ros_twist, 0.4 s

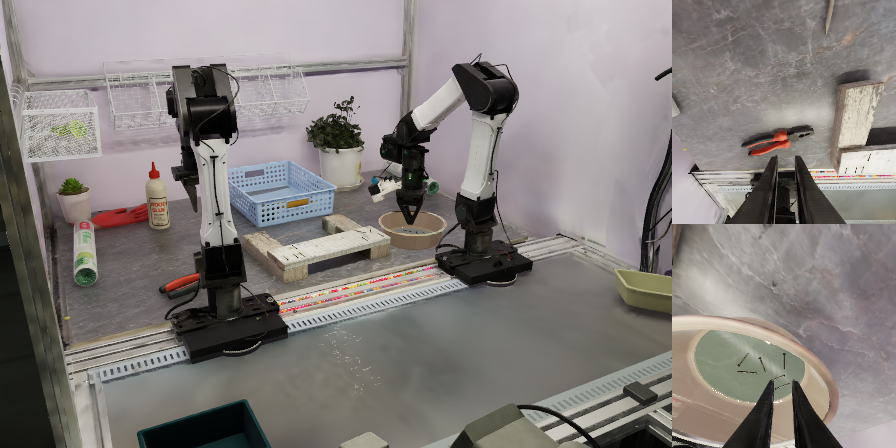R 221 -264 42, -1 -1 -100, 71 -70 0, 19. L 281 274 147, -1 0 -100, -3 -100 0, 20. Camera -931 530 587, 83 -41 -38, -44 -90 0

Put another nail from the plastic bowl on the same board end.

right_twist: {linear: {x: 0.000, y: 0.001, z: 0.000}, angular: {x: 0.00, y: 0.00, z: 0.00}}
right_gripper: {position: 0.020}
left_twist: {linear: {x: 0.000, y: 0.000, z: 0.000}, angular: {x: 0.00, y: 0.00, z: 0.00}}
left_gripper: {position: 0.020}
